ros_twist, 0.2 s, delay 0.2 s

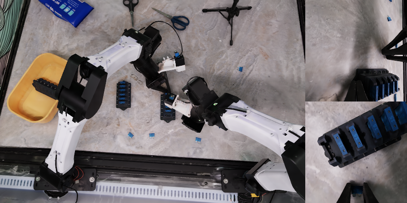R 210 -97 15, 14 29 -95, 89 -45 -1, 17. L 306 -31 19, -44 -57 -69, -81 -9 58, 0. Camera -2 -5 845, 31 3 -95, 1 -100 -3

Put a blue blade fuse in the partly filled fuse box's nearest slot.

right_twist: {linear: {x: -0.004, y: -0.006, z: 0.056}, angular: {x: 0.00, y: 0.01, z: -0.62}}
right_gripper: {position: 0.010}
left_twist: {linear: {x: 0.000, y: 0.000, z: 0.000}, angular: {x: 0.00, y: 0.00, z: 0.00}}
left_gripper: {position: 0.000}
